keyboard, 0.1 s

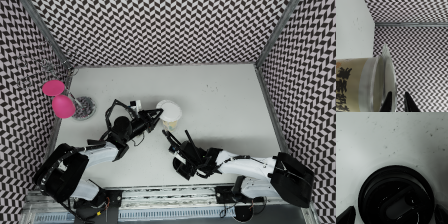R 72 905 227, -35 92 19, 50 1 87, 85. L -33 731 401, 79 3 61, 1 -100 2, 14. Camera 927, 0 88 48, 100 0 0

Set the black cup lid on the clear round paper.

R> r1 x6
